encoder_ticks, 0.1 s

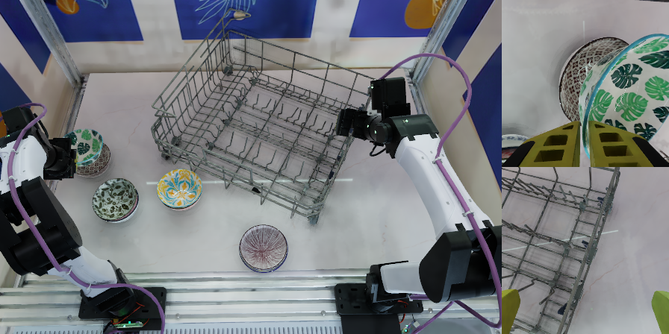R joints 7 75 68 -43 7 16, 361 -285 222, 64 -4 -77, -16 -98 -8, 93. L joints 30 90 66 -43 11 -61, 331 457 129, 42 2 -91, 91 -1 42, 4. Camera -179 -4 938, 52 0 -86, -2 -100 -1
2125,2905,2819,1562,2123,2224,93,2392,3074,2799,1561,2176,1353,4

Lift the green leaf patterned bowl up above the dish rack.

2125,2905,2819,1562,2123,2224,93,2394,3074,2798,1566,2186,1357,0
